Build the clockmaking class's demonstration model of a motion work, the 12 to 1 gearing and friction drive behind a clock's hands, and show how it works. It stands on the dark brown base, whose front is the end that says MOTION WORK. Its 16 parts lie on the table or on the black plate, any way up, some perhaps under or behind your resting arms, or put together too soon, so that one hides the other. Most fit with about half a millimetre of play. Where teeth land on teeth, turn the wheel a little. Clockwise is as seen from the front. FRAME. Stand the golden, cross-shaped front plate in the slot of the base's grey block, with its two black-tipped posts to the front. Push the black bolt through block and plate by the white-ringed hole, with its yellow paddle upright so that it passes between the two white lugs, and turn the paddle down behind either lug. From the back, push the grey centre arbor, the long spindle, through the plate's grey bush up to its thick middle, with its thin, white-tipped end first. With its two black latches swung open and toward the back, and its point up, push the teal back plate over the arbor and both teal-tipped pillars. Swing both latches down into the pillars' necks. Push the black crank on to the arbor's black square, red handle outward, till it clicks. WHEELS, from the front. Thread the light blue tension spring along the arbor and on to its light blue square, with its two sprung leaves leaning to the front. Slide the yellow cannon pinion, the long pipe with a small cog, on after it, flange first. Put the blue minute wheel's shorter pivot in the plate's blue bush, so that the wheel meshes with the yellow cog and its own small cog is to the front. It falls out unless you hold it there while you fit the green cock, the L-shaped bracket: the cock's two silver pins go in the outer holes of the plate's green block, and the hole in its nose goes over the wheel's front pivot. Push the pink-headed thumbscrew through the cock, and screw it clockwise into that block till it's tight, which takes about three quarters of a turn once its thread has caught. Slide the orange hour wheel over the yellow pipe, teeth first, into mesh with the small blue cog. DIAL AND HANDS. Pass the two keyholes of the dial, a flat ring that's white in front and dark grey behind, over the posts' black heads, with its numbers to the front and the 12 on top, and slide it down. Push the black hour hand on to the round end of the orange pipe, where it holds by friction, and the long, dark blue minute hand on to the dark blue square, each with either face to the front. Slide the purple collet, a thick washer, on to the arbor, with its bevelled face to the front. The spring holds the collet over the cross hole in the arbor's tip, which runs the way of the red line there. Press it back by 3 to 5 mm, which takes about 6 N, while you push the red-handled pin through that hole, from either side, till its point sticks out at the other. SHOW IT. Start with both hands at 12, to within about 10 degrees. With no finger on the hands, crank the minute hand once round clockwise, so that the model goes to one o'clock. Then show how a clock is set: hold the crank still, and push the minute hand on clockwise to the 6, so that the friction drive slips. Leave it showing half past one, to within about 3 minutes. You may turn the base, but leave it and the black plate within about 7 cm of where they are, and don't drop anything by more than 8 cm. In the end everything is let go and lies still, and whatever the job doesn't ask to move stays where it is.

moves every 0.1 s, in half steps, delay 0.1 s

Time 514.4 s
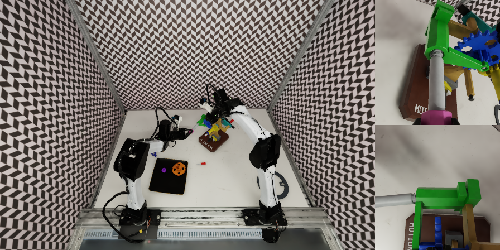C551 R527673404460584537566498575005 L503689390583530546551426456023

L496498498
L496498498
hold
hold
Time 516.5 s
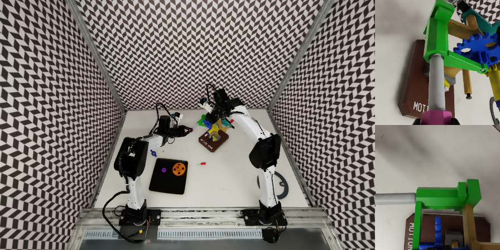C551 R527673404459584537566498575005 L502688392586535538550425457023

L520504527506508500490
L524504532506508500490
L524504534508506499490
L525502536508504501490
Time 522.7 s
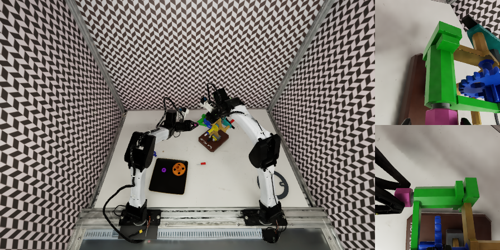C551 R528673404461584538569500572005 L511689402587534535548426453039

R498498504 L502496500
R498498504 L502496500
R498498504 L500496502
R498498504 L500496502
L500496502
L500496502
L500496502
L500496502
L500496502
L492494499
L486490495500498498500
L481490493
L479492491
L475500492
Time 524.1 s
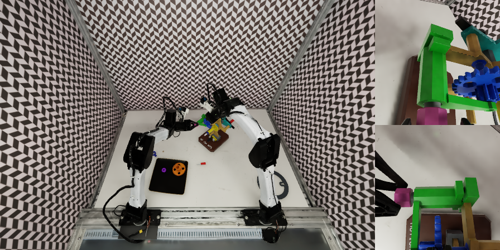C551 R527673404461584538569499572005 L510687401587533536547426452039

L473506492496498498500
L475506490494498498500
L481506491
L487504493
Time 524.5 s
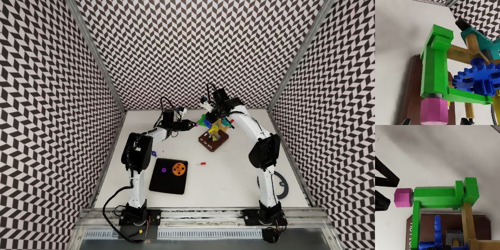C551 R527673404461584538569499572005 L507686401587533536548426453039

L490506495
L492510495
L492510495
L492512495
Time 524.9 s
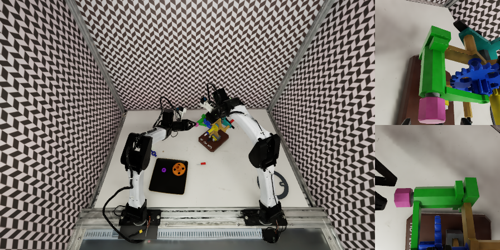C551 R527673404461584538569499572005 L507685400587533536547426453039

L492508497
L496504498
hold
hold
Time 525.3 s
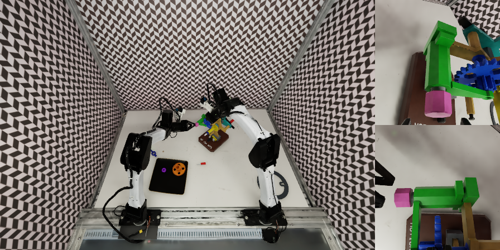C551 R527673404461584538569499572005 L506687400587533536547425455039

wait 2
L496500500493490492495
L492502501487478485495
L492504503480470477500
L497502512480464473500
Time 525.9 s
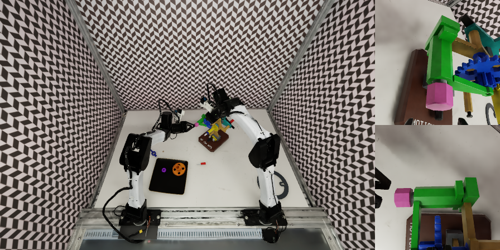C551 R527673404461584538569499572005 L505688398586532539546419464034

L503496520482464469500
L506492522483462465500
L511488517485464461500
L513494515483466459500
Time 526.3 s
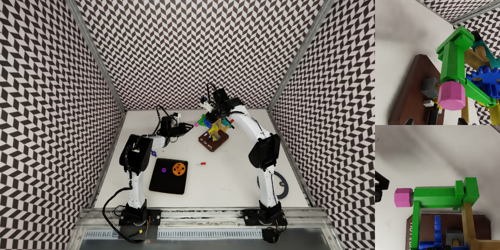C551 R527673404461584538569499572005 L505689398583524550538410480034

L509496513483468457500
L507500514483470457500
L505510508481472455500
L504516504479474455500
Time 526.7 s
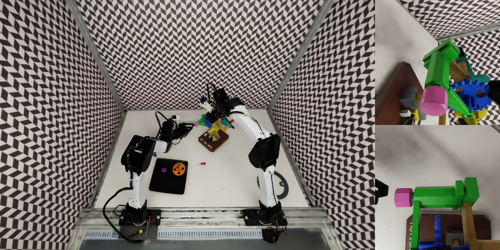C551 R527673404461584538569499572005 L506686398580512559521403491034

L509514507481478459500
L511508513485480463500
L511506515488484471500
L507512514491488481500
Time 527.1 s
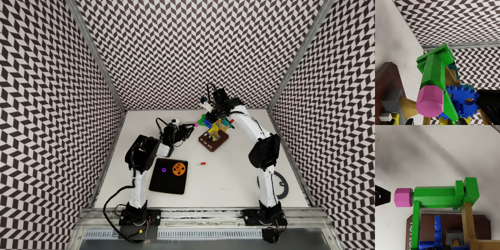C551 R527673404461584538569499572005 L508685398577502564503400500034

L503518512493490488500
L503524510496492494500
L503530508496494498500
L504532506496496500500
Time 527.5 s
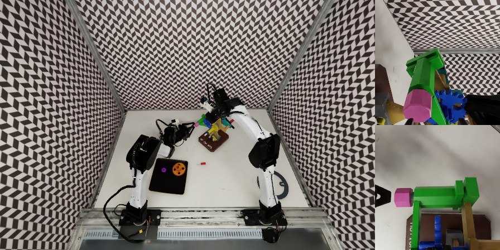C551 R527673404461584538569499572005 L508683399575498566497400500034

L504534506494496502500
L504530506494496502500
L502514504
L502504504
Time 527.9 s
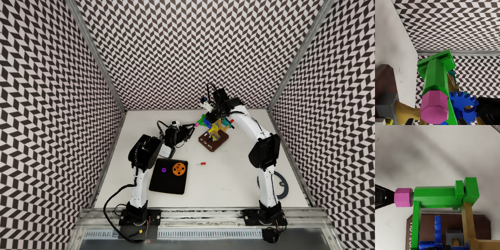C551 R527673404461584538569499572005 L509687399574501567498400503034

hold
hold
hold
hold
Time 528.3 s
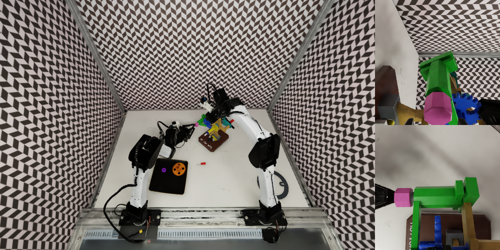C551 R527673404461584538569499572005 L509687399573501568498400503034

hold
L506498506
L509500509
L509502507
L509506507
L509508509
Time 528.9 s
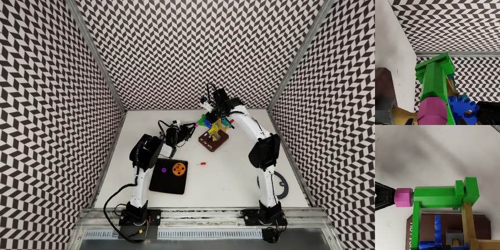C551 R527673404461584538569499572005 L510686400574499568498400502034

L509508509
L509508509
L511508509
L509508507
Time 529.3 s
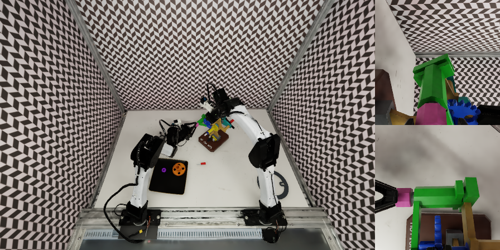C551 R527673404461584538569499572005 L512686402574499567497400501034

L504508504
L500510502
L498510502
L498508502
